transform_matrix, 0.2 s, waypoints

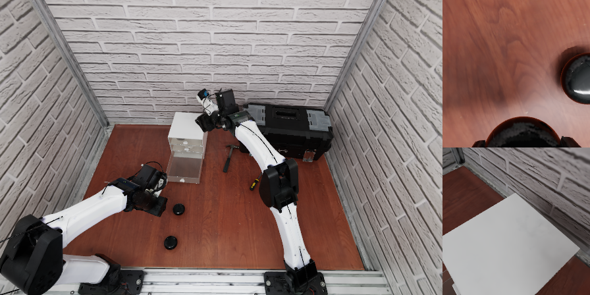R 562 22 243, 59 61 -53, 72 -70 0, 58. L 246 191 71, 25 -9 -96, -34 -94 -1, 50. Camera -116 -48 884, 63 -1 -78, 1 -100 1
right matrix: 0.371 0.718 0.589 0.562 0.386 -0.696 0.606 0.022 0.845 0.002 -0.535 0.243; gripper: 0.058
left matrix: 0.907 -0.339 0.252 0.246 -0.328 -0.941 -0.085 0.191 0.266 -0.005 -0.964 0.071; gripper: 0.050

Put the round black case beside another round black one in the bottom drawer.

right matrix: 0.419 0.711 0.565 0.533 0.418 -0.703 0.576 -0.008 0.806 -0.005 -0.591 0.265; gripper: 0.068
left matrix: 0.844 -0.481 0.236 0.279 -0.467 -0.877 -0.117 0.172 0.263 -0.012 -0.965 0.084; gripper: 0.038
